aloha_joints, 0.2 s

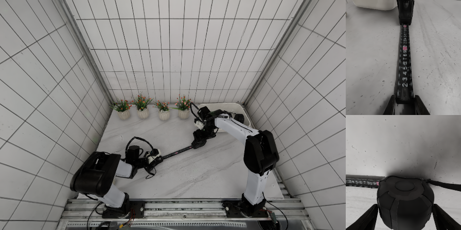R joints 24 115 92 -63 -8 3, 354 -123 72, 1 15 -99, 37 -92 -13, 77. L joints -8 95 14 37 48 36, 250 137 12, 35 -82 -46, -92 -39 0, 23. Camera -53 61 796, 65 0 -76, 0 -100 0
[-0.133, 1.661, 0.246, 0.639, 0.840, 0.636, 0.25, 0.413, 2.001, 1.600, -1.093, -0.143, 0.054, 0.83]

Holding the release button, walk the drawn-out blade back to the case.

[-0.301, 1.756, 0.320, 0.764, 0.724, 0.486, 0.10, 0.412, 2.001, 1.603, -1.097, -0.143, 0.056, 0.73]
